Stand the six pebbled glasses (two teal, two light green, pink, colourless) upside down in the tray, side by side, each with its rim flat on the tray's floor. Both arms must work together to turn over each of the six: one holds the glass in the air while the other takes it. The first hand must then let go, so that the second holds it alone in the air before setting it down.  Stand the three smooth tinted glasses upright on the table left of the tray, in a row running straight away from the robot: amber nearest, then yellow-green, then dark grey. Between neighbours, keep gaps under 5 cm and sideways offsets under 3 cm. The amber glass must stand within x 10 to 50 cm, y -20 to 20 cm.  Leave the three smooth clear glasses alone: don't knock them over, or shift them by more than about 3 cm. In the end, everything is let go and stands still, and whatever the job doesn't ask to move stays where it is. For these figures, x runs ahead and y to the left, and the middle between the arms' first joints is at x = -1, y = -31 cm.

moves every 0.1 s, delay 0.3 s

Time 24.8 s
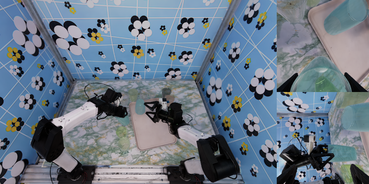C550 R511671359414514549511599492091 L474688360541587528590467471078

R502489496505500503500 L518459501500497466490
R502492496505500502500 L519457502501497465490
R502494496505500501500 L519455502501497465490
R502495496504500501500 L518454502501497465490
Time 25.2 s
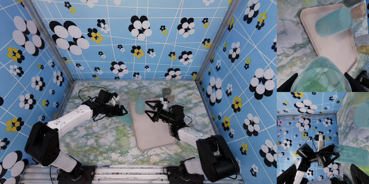C550 R511666359414504550501600494091 L475685359560576526580443481078

R501495497504500501500 L517451502502497465490
R501495498503500500500 L516450503502497465490
R501495499 L515449502503498465490
R501497499 L514447503504498465490
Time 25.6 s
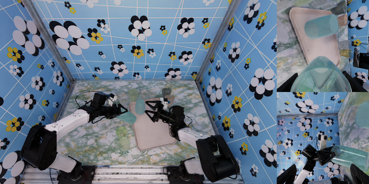C550 R511666358414502550500600496091 L477682359576559528563423491078

L513446502505498466490
L512446502506498468490
L510448502507499472490
L509451502507499474490
